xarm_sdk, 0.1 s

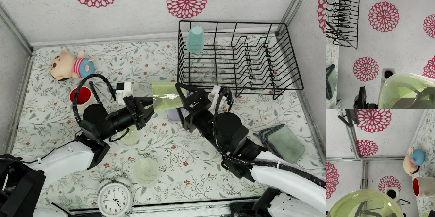R 303 -61 251, 82 57 -4, -3 -2 -100, 93. L 306 3 225, 42 -91 3, 3 4 100, 7. Camera -40 -3 835, 47 -1 -88, -7 -100 -2
right.set_servo_cartesian([302.7, -61.2, 251.3, -92.2, 0.2, -55.4])
right.set_gripper_position(844)
left.set_servo_cartesian([306.4, 3.3, 224.7, 88.5, 2.7, 24.6])
left.set_gripper_position(67)

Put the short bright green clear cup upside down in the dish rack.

right.set_servo_cartesian([303.9, -57.5, 262.0, -91.1, 0.0, -54.4])
right.set_gripper_position(850)
left.set_servo_cartesian([307.7, 3.3, 227.7, 88.0, 2.2, 24.3])
left.set_gripper_position(0)
